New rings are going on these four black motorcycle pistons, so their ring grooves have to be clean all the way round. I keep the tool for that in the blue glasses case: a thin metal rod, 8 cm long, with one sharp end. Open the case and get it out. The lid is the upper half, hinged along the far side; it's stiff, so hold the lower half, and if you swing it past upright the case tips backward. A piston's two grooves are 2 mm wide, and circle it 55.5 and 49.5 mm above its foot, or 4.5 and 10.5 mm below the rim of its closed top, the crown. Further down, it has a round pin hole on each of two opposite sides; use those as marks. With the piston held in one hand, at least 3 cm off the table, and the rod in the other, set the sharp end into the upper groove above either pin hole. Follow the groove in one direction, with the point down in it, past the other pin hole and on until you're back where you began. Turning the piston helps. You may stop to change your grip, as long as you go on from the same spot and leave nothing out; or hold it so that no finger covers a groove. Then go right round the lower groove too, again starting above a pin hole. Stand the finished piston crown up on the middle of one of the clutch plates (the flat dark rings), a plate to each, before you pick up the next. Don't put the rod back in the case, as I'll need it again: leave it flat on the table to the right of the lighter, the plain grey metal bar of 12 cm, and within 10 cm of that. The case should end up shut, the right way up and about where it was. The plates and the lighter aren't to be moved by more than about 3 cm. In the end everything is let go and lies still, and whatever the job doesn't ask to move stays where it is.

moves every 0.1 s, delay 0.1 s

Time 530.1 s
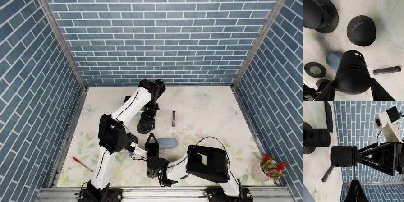C550 R499686349499500600497400500002 L497685369499600499527501596056

R500498500 L498498498500496501490
R500498500 L498498497
R500498500 L498498497
R500498500 L498498497
L498498497
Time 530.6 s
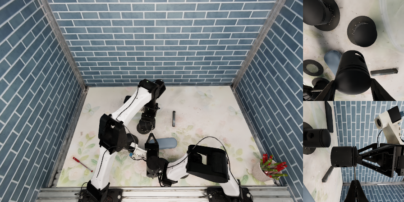C550 R499686349498500600497400500002 L497685369500600499523501597056

R500498500 L498498497
L498498497
L498499497
L497498497
R500498500 L498499497
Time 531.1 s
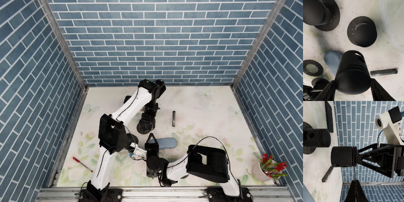C550 R499686349498500600496400500002 L497685369499600499523501597056

R502496493500502501499 L498499497
R504495486500504501499 L498499497
R507492481500502501499 L498499497499507500490
R511490480500500501499 L498499499500513500490
R519489483500495501499 L497499502502524499490
R524489485500492502499 L496500503503534500490
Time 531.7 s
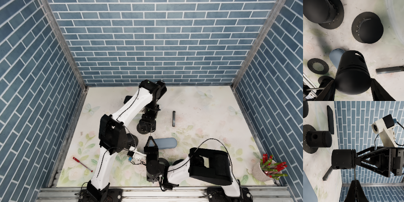C550 R498684343494500600496400500002 L498685365500600495533505594056

R527493488500486502499 L496500502504547499490
R527499490500481501499 L498497502505558498490
R527502492500478501499 L499495500506565497490
R524500494500476503499 L500494500506569496490
R523499498500475504499 L500495499506571496490
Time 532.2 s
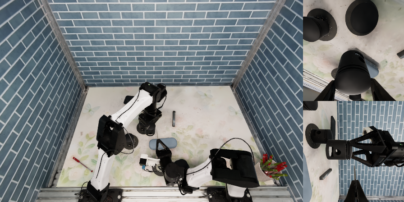C550 R508682338472502596494400500002 L497685360498600493579506561056

R521498497500474504499 L501496499506572496490
R519498496500473504499 L501497498506572496490
R516497494500471504499 L502497497506573496490
R514498493500470503499 L502497495506574496490
R513499490500469502499 L503497494506574496490
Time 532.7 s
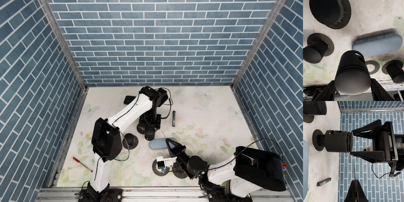C550 R518682339443502582496400500002 L497685353497600492598501479056

R510502488500467501499 L503497492506575496490
R508508486500466499499 L503497492506575495490
R506512483499464498499 L503497491506575495490
R504512480499462498499 L503497490506576495490
R502510478499461499499 L504497489506577495490
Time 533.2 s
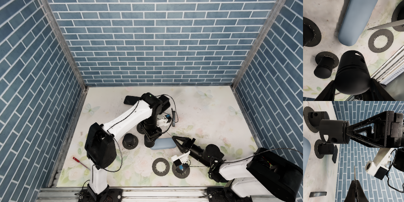C550 R526681341417500555499400499002 L497684341496600493535494407056

R500509477499461499499 L505497487506577495490
R497503478501460501499 L505498485506578495490
R497499480502461502499 L505498484506578495490
R494502480502461501499 L506498482505579495490
R491505479501462501499 L506498481505580495490
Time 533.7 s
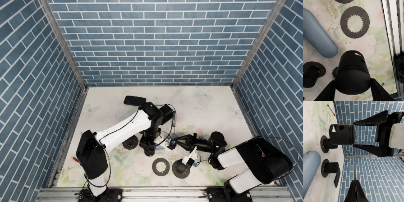C550 R526683338402501518499400501002 L497682329496600494452493413056

R487507478500466500499 L507499483505573495490
R486510480499471499499 L506500485504566496490
R485509481498478499499 L506500492504553496490
R484511483497483498499 L506501497504542496490
R487513489496491498499 L505502504504527497490
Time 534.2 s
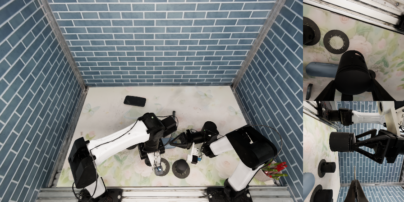C550 R520681331403499474502400496002 L497681317497600495402496481056

R489512495496497498499 L505502509504515497490
R493513500496501498499 L506502511504507497490
R495511502497503498499 L505502511504504497490
R497510505497504498499 L505502511504502497490
R497510505497504498499 L505502511504501497490
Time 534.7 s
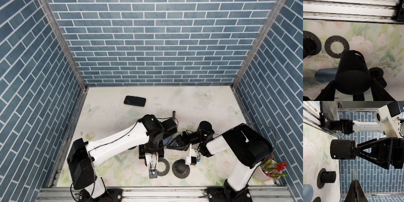C550 R517682328405500468501400498002 L497681317497600496400497495056

R497509505497504498499 L505501510504500498490
R497509505497504499499 L503500507503500498490
R498509504498503499499 L501500505
R499507504498503499499 L500500503
R500502502
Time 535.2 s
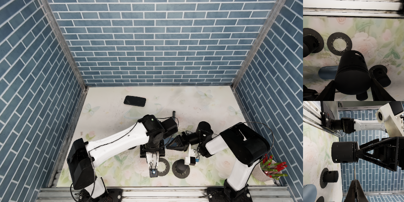C550 R517684329405500470500400500002 L499682319500600499400500496056

hold
hold
hold
hold
hold
hold
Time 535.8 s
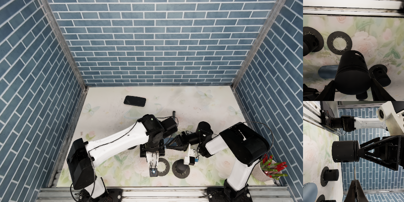C550 R517684330404500471500400500002 L499682319500600500400500495056

hold
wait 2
R498499498 L500500499500495501490
R496498495500498500499 L500500499500489501490
R496499495 L500500499500490501490
R496499496 L500500499500493501490
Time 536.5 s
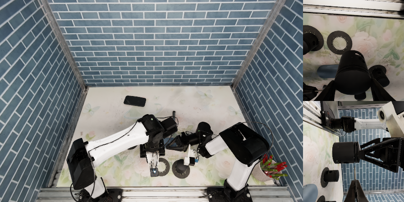C550 R516685329404500470500400500002 L499682319500600500400500491056

R497499497 L500500499500496501490
R496499496
R497499497
R498499497
R498498498
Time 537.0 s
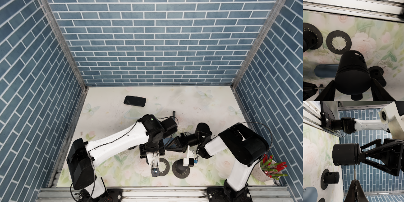C550 R515685328405500470500400501002 L498682319499600499401499487056

R499498498
R499498498
R499498498
R499498498
R499498498
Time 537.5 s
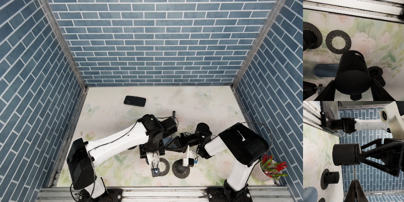C550 R515685328404500471499400501002 L498682319499600499401498486056

R500498499 L501500502
R500498499 L502500502
L502500502
L502500501
L502500501
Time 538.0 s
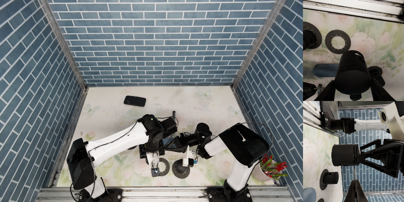C550 R515684327405500470500400500002 L498682319498600500401498486056

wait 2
R500500500500499500499 L502500500500492499490
R500500499 L502500500500484499490
L502500500500469499490
R500500499500498500499 L501500501500456499490
R500500498 L501500501500447499490
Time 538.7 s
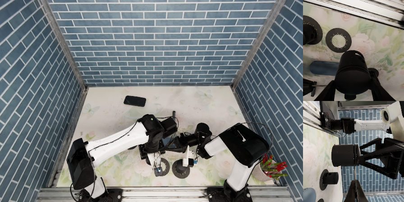C550 R515684327405500470500400500002 L498682319499600499405499470056

L501500501500443500490
L501500500500441500490
R500500499 L501500501501440500490
R500500499 L501501501501439500490
R500500499500498500499 L501501502501439500490
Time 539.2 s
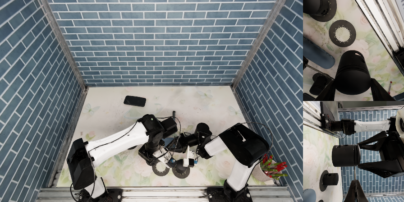C550 R515684327405500469500400500002 L498682318499600499449498414056

L501501502501438500490
R500501499 L501501502501438500490
L500501503501438500490
R501501499 L500501503501438500490
L500501503501438500490
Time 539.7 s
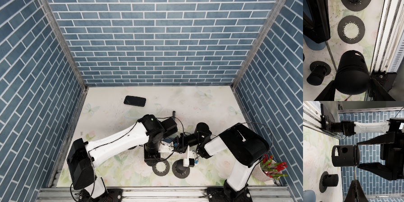C550 R515684326406500467500400500002 L499681318499600498518498402056

L500501503501438500490
R501501499500499500499 L500501503501438500490
L500501503501438500490
L500501504501438501490
R501501500 L500501504502438501490
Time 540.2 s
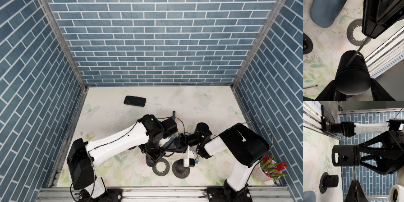C550 R515684326406500466500400500002 L499681318499600497579499438056

R501501500 L500501504502438501490
L500501504502438501490
R502501499 L499501504502438501490
R502501500 L499501505502438501490
R502501499 L499501505502438501490
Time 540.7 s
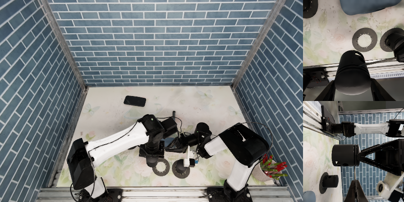C550 R515684326406500466500400500002 L499681318500600497600500505056

R502501499500499500499 L499501505502438501490
R502501499 L499501505502438502490
R502501498 L498501505502438502490
R502501498 L498501505502446502490
R501501498 L498502505502455502490
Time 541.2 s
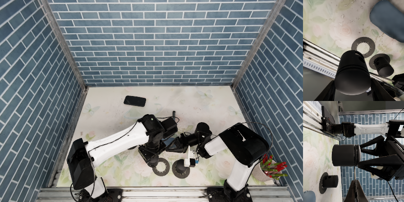C550 R516684326406500466500400500002 L500681318500600496573502569056

R501501498 L498502505503470502490
R501501498 L498502505503481502490
L498502505503489502490
L497502506503494502490
L497502506503496502490
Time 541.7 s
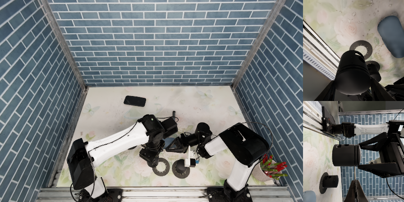C550 R516684326406500465500400500002 L500681317500600496554503584056

L497502506503497502490
L497502506503498501490
L497502505502499501490
L498502505
L498502504
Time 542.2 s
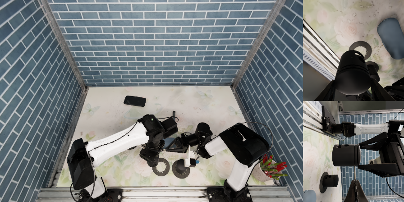C550 R516684326406500466500400499002 L500681318500600497552502585056

L498502503
L498501503
L498501503
L499501502
L499501502
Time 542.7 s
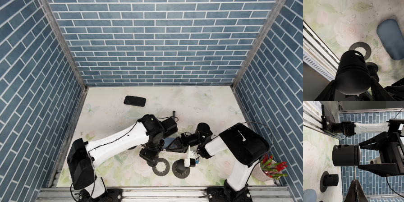C550 R516684326406500467500400500002 L499682318500600497552502585056

R500500498
R500500498
R500500498
R506500501
R512500503
R519499509500505500499 L499500505501503500490
R522499516500514500499 L501500506499506500490
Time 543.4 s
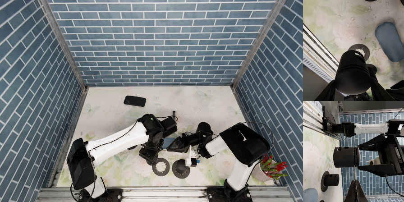C550 R519685326406500465500400501002 L499682321499600501551500586056

R520498521501522500499 L501500509497512500490
R516496526502527501499 L501500511495516500490
R508492529504533501499 L502498517495523499490
R504491532504538501499 L503497521495529499490
R501490532504542501499 L503496523495534498490
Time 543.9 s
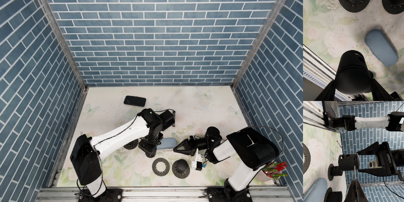C550 R526686327401501486498400503002 L497683332497600503564499577056

R499490533504544501499 L504497522494537499490
R497491533504545501499 L503498519494539499490
R498490535503547501499 L504498517494540499490
R498491537502548501499 L503497515494541499490
R499493539501549501499 L503496514494541499490
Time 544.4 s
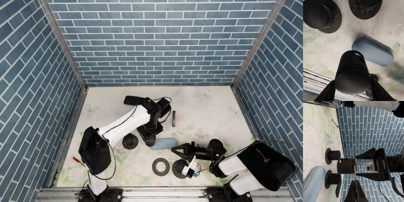C550 R521684326402502522498400500002 L497684346498600504589500546056

R501495541500550501499 L503497513493542499490
R503495541500550501499 L503497511493543500490
R504493540501551502499 L504498509493543500490
R503491541502551503499 L505498507493544499490
R501489541502550504499 L505497506493544499490
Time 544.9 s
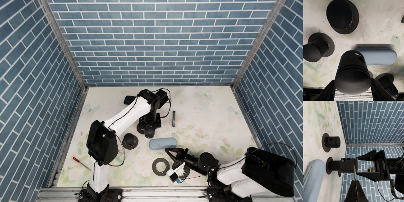C550 R514687328417507556492400502002 L496685357497600504600503501056

R502484539504550506499 L505497505493544499490
R502481535504549508499 L505497504493545499490
R502482531504547508499 L505498503493545499490
R502483528503546508499 L506497501493545499490
R503486525503545507499 L506497500493546498490
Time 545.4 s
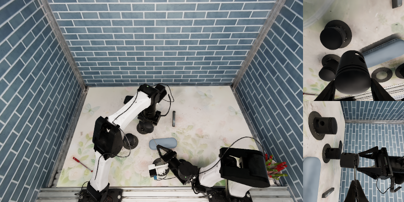C550 R505687333443505582492400501002 L496685364497600504590505458056

R501491524502543506499 L507497499493546498490
R501497524501542504499 L507498498493546498490
R503501525500539503499 L508498495493542498490
R505502523500535502499 L508498493493539497490
R509504521500529501499 L509497491493532497490
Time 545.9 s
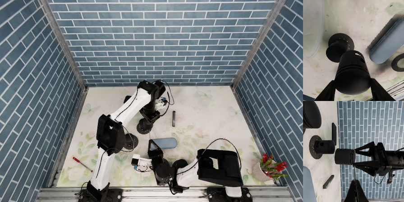C550 R496685340479501598497400500002 L495685370496600504555506417056

R511505520500525501499 L509497490493526496490
R514505518500520501499 L510497488493517496490
R515503517500516502499 L510498487493511496490
R515501513501513502499 L511498487494506496490
R513499510501512503499 L511498487494504496490
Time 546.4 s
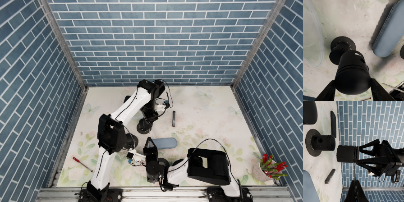C550 R496688344491501600494400501002 L494685371495600504538505408056

R512497508501511504499 L511497487494503495490
R512494507501511505499 L511497486494503495490
R512493507501511506499 L510498487494502496490
R512493507501511506499 L509499489495502496490
R511495506501509505499 L507499493496501497490
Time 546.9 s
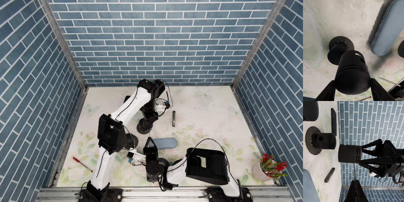C550 R496688345495501600495400500002 L495685369497600501536502407056

R510498504500507503499 L505500495498501498490
R507500502500505501499 L504500497
R503501500
hold
hold
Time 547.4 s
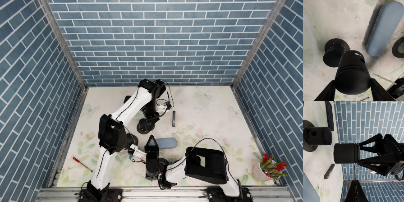C550 R499687346501500600497400500002 L497684368499600499535499406056

hold
hold
hold
hold
hold
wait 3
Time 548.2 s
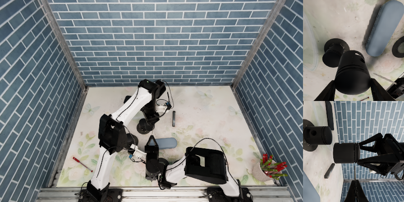C550 R499687346502500600497400500002 L497685367499600499536499407056

hold
R499500503500498500499 L499499501500495500490
R498500506 L499499501500491500490
R498500508500497500499 L499499500500488500490
R498500508 L500499500500490500490
R497500507 L500499500500493500490
R497500504 L500499500500496500490
R497500503
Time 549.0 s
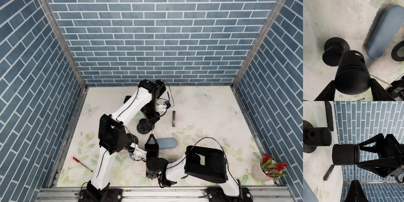C550 R499687348501500600497400500002 L496685368499600499544500410056

R497500503
R497500503
R497500503
R497500502 L501499498
R498500501 L501499498
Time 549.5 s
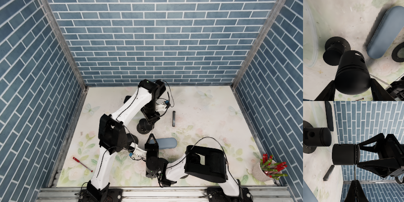C550 R499687349500500600497400500002 L496685368498600500545501411056

R498500501 L501499498
L501499498
L501499498
hold
hold
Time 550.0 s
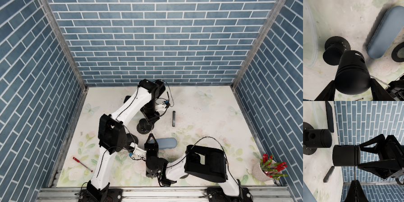C550 R498688349499500600497400500002 L496685368498600499546500411056

hold
L501499499500493499490
L501499499500486499490
R500499499 L501499499500473499490
L501499499500463499490
R500499498 L502499500500456499490
R499499498 L503499501501452499490
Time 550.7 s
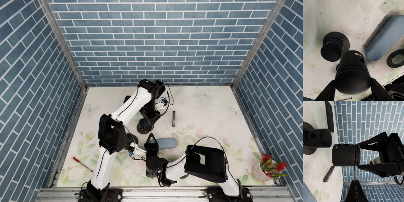C550 R498688349500500600497400500002 L495685367497600498570500428056

R499499498 L503499502502450499490
R499499497 L504499504503449499490
R499499497 L505499505503448498490
R499499498 L505499506504448498490
R499499498 L505500506504448499490
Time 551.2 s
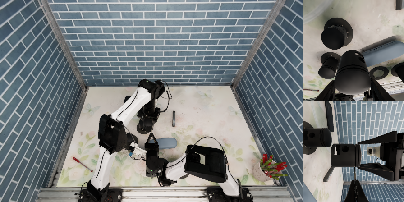C550 R499687349500500600498400500002 L495685366497600496598502480056

R499500498500498500499 L505500507504448499490
R498499498 L505499507504448499490
R498500498 L504500507504448499490
R498499498 L505499507504448499490
R498500498 L506500509505447499490
